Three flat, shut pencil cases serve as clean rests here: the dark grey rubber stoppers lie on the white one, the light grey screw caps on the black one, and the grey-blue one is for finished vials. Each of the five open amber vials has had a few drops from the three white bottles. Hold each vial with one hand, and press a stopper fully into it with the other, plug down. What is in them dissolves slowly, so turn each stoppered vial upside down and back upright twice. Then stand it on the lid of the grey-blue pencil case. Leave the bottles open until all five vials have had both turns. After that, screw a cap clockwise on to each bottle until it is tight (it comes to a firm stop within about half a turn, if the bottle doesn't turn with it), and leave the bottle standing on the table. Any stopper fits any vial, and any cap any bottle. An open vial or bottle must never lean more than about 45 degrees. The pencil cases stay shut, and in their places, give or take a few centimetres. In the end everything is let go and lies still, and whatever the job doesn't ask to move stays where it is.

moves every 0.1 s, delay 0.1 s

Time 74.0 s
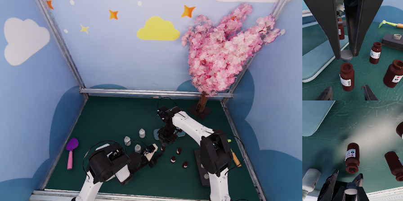C547 R519697346482597481580503440018 L515706342579519558559500420045

R501509502498500499490 L511508511
R501511502 L510504511
R501510502 L509500510
R501510502 L509499509
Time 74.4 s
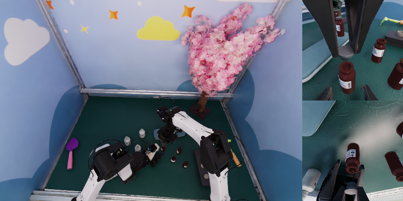C547 R519697346482597481580503440018 L517710344579521558559500420045

R501510502 L509499509
R501509502 L509500508
R501509502 L508501508
R501508502 L507500507
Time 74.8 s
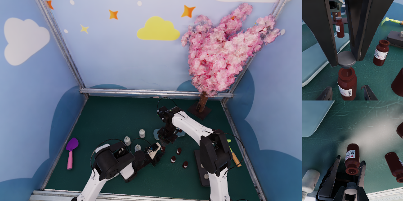C547 R519698345483596480580502440018 L519711347579520558559500420045

R500504501 L505498506
L504497504
L503496503
L503496503
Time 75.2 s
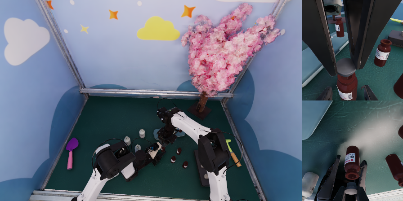C547 R519699346483596479580501440018 L520711347579521558559500420045

L503496503
L503496503
L502498502
hold
hold
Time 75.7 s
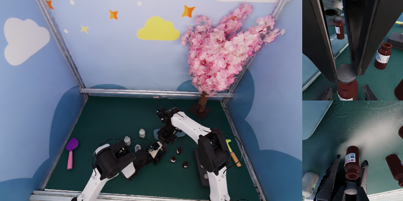C547 R519699346483596479580501440018 L521710348579519558559500420045

hold
R501500501499501500490 L500500500500500500460
R502501502 L500500500500500500460
R502502502 L500500500500500500476
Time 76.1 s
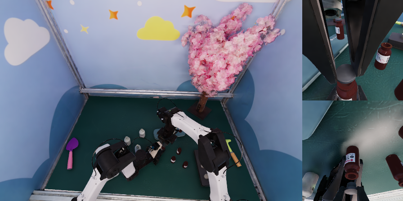C547 R519699346483596480580502440018 L521710348579519558559500420025

R502503501 L500500500500500500476
R501504500 L500500500500500500476
R501504500
R501505500498501499490
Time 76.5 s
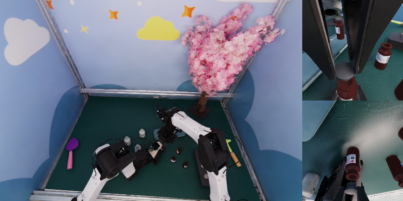C547 R519699346483596480580502440018 L521710348579519558559500420025

R501506500
R501507500
R501506500498501499490
R501505500
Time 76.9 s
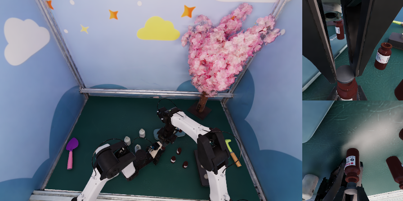C547 R519700346483596479580501440018 L521710348579519558559500420025

R501505500
R501503500
R501502500
R501502500
R501502500
R501502500
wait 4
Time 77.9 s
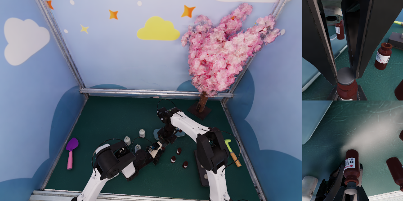C547 R520701346483596478580500439018 L521710348579519558559500420025

hold
R500505499498500499490
R500509499497500498490
R500512499497500498490
R500515499497500498490
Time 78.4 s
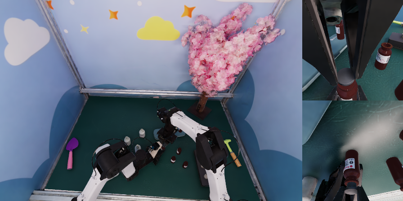C547 R520702346484596476579498439018 L521710348579519558560500420025

R500519499497499497490
R500521499496499497490
R501523499496499497490
R500527498496499497490
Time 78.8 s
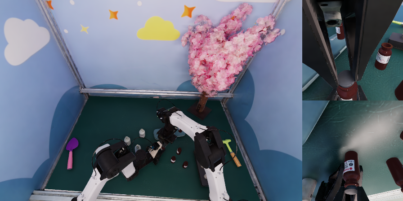C547 R519703346484595474579496439018 L521710348579519558560499420025

R500527498497499497490
R501526498497499496490
R502526498497499496490
R502526498497499496490
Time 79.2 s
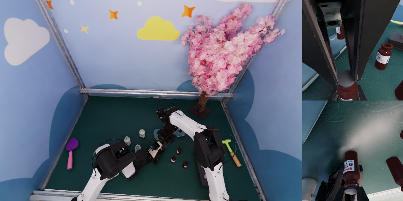C547 R519703346484595473579496439018 L521710348579519558560499420025

R502516498500499498490
R501505499503499500490
R501506499503499500490
R501506499503499499490
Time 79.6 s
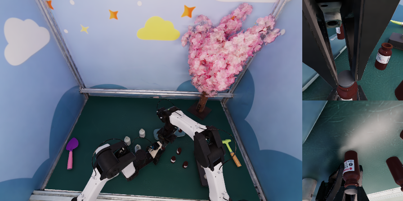C547 R519703346484595473579496439018 L521710348579519558560499420025

R501506499
R501506499
R501506500
R501506500
R502506500
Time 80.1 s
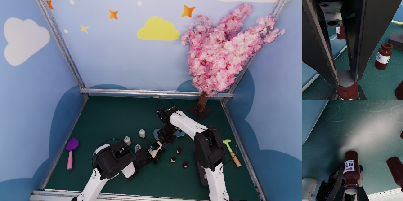C547 R519703346483595474579497439018 L521710348579519558560499420025

R502506500
R502506500
R502506500
R502506500
R502506500
R502506500
R502506500501499499515
R502506500501499498515
R502506500501499498513
R501504499
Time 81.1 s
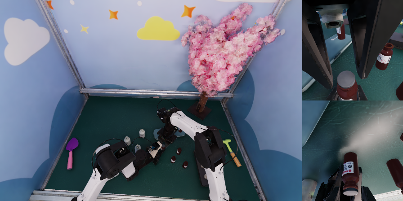C547 R520704347484595475579497439031 L521710348578519559560501420025

R500501498
R499499497
R506491507
R514483518500499500500
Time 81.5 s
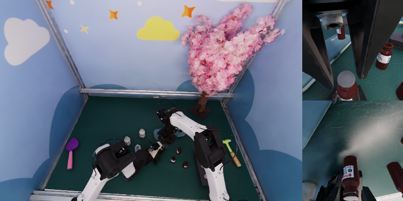C547 R520704347485596475579497439031 L521710348578519559560501420025

R520475528
R519479521
R517475512501499501500
R513474503501499501500
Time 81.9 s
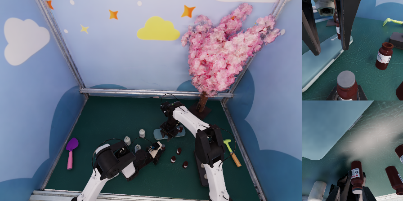C547 R524699356483596479578500438031 L521710348578519559560501420025

R508469504503498503500
R507466507505499503500
R507470505505499503500
R504471504506500504500
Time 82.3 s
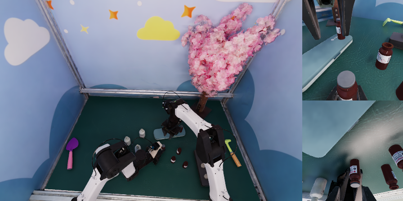C547 R526695357483596479579501439031 L521710348578519559560500420025

R501471503507501506500
R499469504508501507500
R499470504508502507500
R498474505508502507500
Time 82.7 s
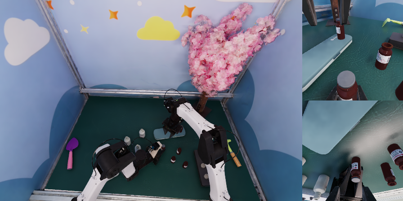C547 R526691358481597483579505439031 L521710348579519559560500420025

R498477504507502507500
R496477505507502508500
R497478505506502507500
R497479504506502506500
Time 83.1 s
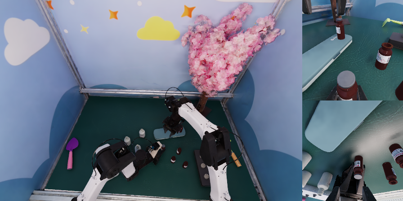C547 R526689359479597487579509439031 L521710348579519559560500420025

R498482503504502506500
R498482502504502505500
R499483501503502505500
R499483501503502505500
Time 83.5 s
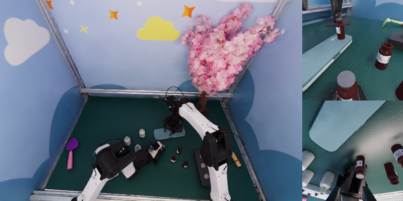C547 R526688359478597489578511439031 L521710348579519559560500420025

R499485501503501504500
R499490501502501503500
R499497500
hold
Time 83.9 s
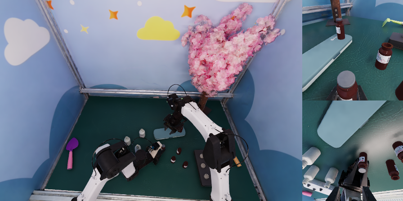C547 R525684360474596492577516438031 L521710348579519559560500420025

hold
hold
R495498504504502505500 L495487496
R488495508508504510500 L490473492
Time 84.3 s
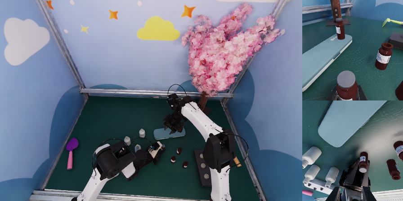C547 R525684360473596493576517438031 L521710348579520559560500420025

R487492509509504511500 L488470491
R483485514512505515500 L492456495
R481484516513505517500 L496450498502500499490
R483487514511504515500 L496458498
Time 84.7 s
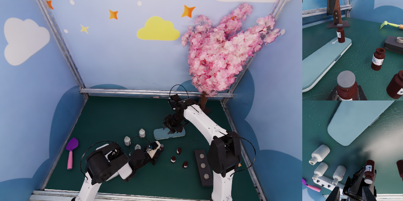C547 R523683360464593501572528436031 L518703345579521558560500420025

R480483515512504518500 L501469500501504504490
R478479515515504521500 L506485502500507509490
R478475512516503524500 L512501504499513514490
R477468512518503525500 L515505507501516516490
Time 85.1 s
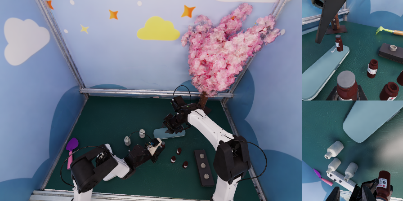C547 R519680361450586511563544436031 L520695345581523554556501417025

R476463512519501527500 L515508506501520516490
R477462509519500527500 L515513502501522516490
R480460504519498527500 L513518499500524516490
R482458500520497527500 L511523496499525516490
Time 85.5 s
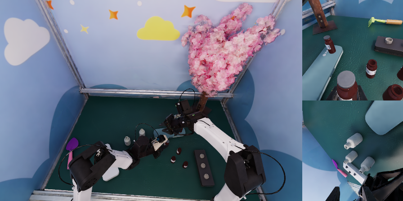C547 R514674361433570524548566442031 L525696348585534540540508409025

R485455494521496527500 L508522494497527514490
R486454490521494527500 L506518493497528512490
R488453483521492527500 L504511492496528508490
R489455476521490526500 L502505491496528505490
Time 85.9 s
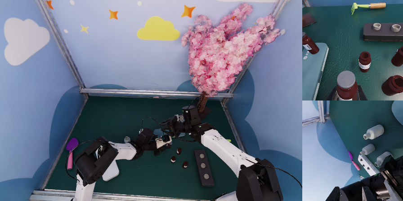C547 R513665357419549533532583455031 L529702348587545518516510402025

R492457469521488525500 L498500488495528502490
R496456466522488524500 L496498486494529500490
R496462476519490518500 L495498486495522499490
R498465473519490516500 L494493486494521497490
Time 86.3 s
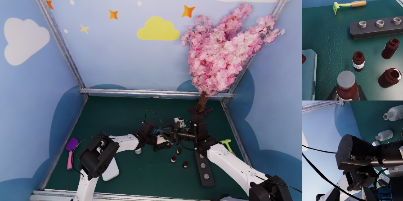C547 R512657345408524530515594471031 L530701348588547494489506401025

R500469469520489516500 L492489484493521495490
R502476468518490514500 L493486489493519494490
R504476465518489513500 L490482491493517491490
R506476463520489513500 L489480490492516490490
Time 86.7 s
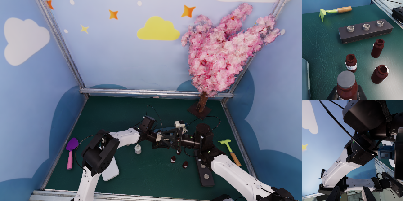C547 R512654336404511525507598482031 L529699347587544479475503403025

R507479461519489512500 L489478490491516489490
R508483458519489511500 L489473492491515487490
R508485457520489510500 L488469493491514485490
R509488457519489510500 L487469493490512484490
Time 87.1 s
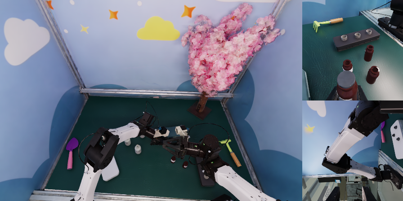C547 R514651324401499516498600495031 L528693347587535466463501407025

R503488464518490508500 L485465495490511483490
R497489472515491507500 L485464497490509483490
R494489479513493505500 L486464498491508483490
R494492484510495504500 L488471497491506486490
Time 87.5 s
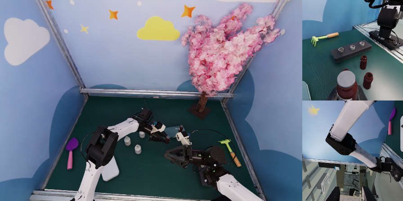C547 R515650312400491504492599508031 L525683348588519456455502411025

R491492492508497503500 L491480495484503494490
R488493498506498503500 L493488494478501501490
R486493502505499502500 L494491496476500504490
R487492506505500502500 L495493497476499506490
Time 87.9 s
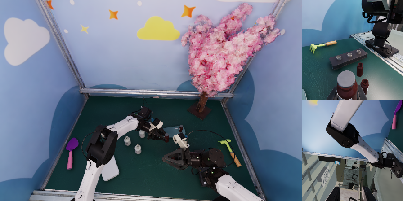C547 R513650309400491499491599508031 L524680348587512453453494412025

R488487507507501503500 L495493498477499506490
R488487508507502503500 L495493499477499506490
R488489508506502503500 L495493499478499506490
R489489508506502503500 L496493499479499505490
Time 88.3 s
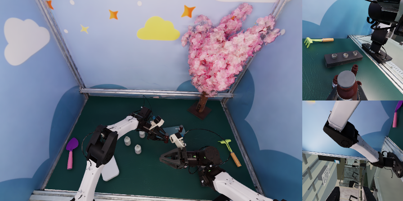C547 R510650309400491497491599508031 L524680347587512453456476413025

R492490507506502503500 L496493500464497513490
R494489506506503503500 L496493500448496520490
R496488505507503503500 L495493499435495527490
R496488505507502503500 L496493500428494530490
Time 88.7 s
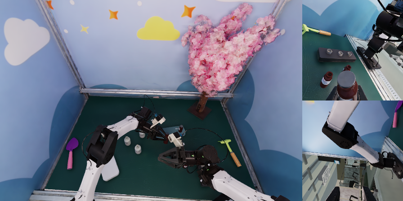C547 R508650310400492497491599507031 L524680348587511452466444424025

R496489505506502503500 L496493499424493532490
R496489505506502503500 L495493499422493533490
R497492504505502502500 L495493499421493534490
R498495503504501502500 L495492498421493533490
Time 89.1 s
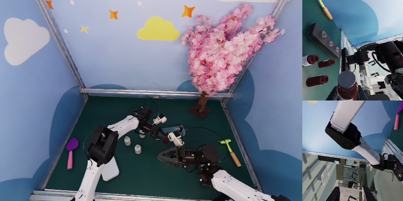C547 R508648311400490498490599510031 L524680348587511452499403477025

R499497502 L495492499421493534490
L496492499421493534490
L496492500421493534490
L496493500421493534490
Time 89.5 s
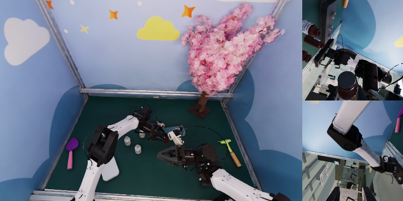C547 R507648312401489498489598513031 L524680348587511453537422551025

L496493500421492534490
L496494500420492534490
L495494499441494524490
L495491499462497514490
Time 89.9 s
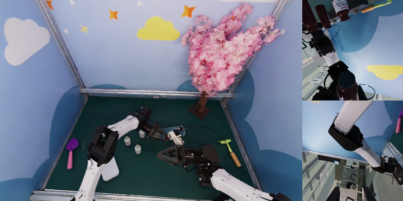C547 R507647312401489498489598514031 L524682348588511453548487587025

L495487499500500496490
L495484499529503481490
L495485499550505471490
L495483498562507466490
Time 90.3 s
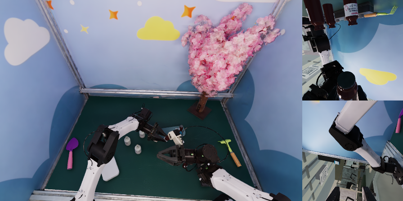C547 R507647312401489498489598514031 L524684348588511454547482586025

L495480498569507463490
L495478498573508461490
L495479499575508460490
L495479498575508460490
